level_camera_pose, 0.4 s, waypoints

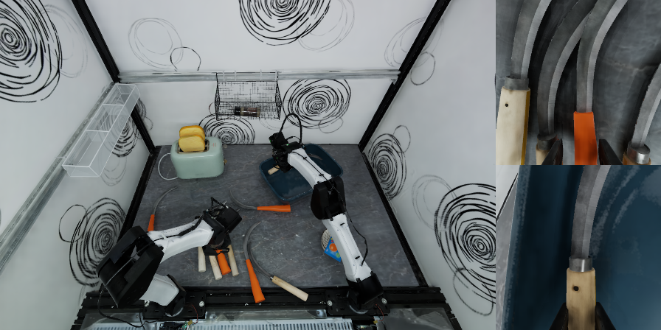R 177 830 711, 16 85 50, 54 35 -77, 20. L -126 856 325, -12 96 24, 93 3 36, 28. Camera 883, 0 76 65, 100 0 0
R544707428516585550554535423020 L468714331488596524593503536028

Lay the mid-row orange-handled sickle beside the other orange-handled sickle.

R544708427516586549555533423000 L470715333490597524592500539028
